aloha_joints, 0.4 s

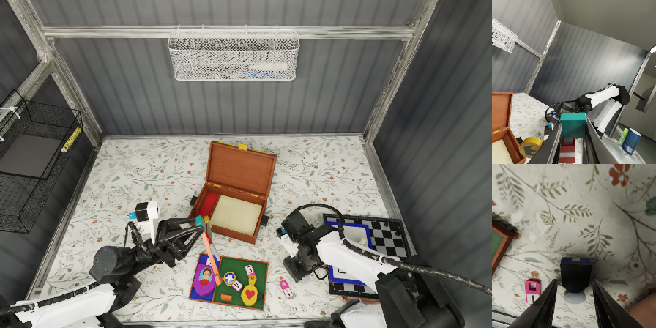R joints 27 76 33 -42 0 -3, 176 -209 17, 9 4 -100, 51 -86 1, 52. L joints -38 61 10 77 30 -41, 181 58 295, 31 -87 37, -89 -14 43, 31. Camera -122 -49 882, 63 -1 -77, -2 -100 0
[-0.657, 1.069, 0.183, 1.339, 0.527, -0.713, 0.33, 0.478, 1.319, 0.584, -0.732, 0.008, -0.046, 0.54]

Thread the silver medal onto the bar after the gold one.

[-0.657, 1.069, 0.183, 1.339, 0.527, -0.713, 0.00, 0.471, 1.339, 0.587, -0.707, -0.002, -0.043, 0.54]
